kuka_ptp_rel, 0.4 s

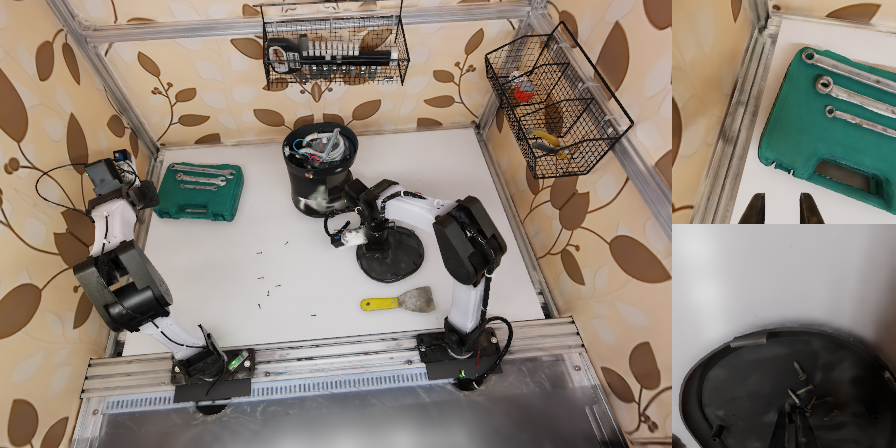R joints 34 106 72 -59 0 -56, 264 -124 48, -3 -2 -100, 100 0 -3, 4. L joints 25 95 73 -25 11 11, 424 474 173, 69 13 -71, 18 -98 -1, 19. Camera -190 -1 956, 52 -2 -86, -8 -100 -2

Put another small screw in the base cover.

R: PTP_REL {A1 -0.54, A2 1.04, A3 -2.14, A4 3.20, A5 -0.27, A6 0.28}
R: GRIP(0.0)
L: GRIP(18.9)
